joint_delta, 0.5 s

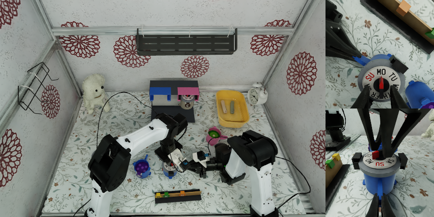R joints 20 125 25 73 -69 -21, 239 -46 41, -1 99 -16, 100 0 -1, 7. L joints -44 115 93 -70 11 98, 242 21 96, -17 -14 -98, -61 79 0, 29. Camera -124 62 897, 64 -1 -77, -2 -100 0

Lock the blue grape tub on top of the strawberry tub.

R500500500500500500493 L547357432484429198544
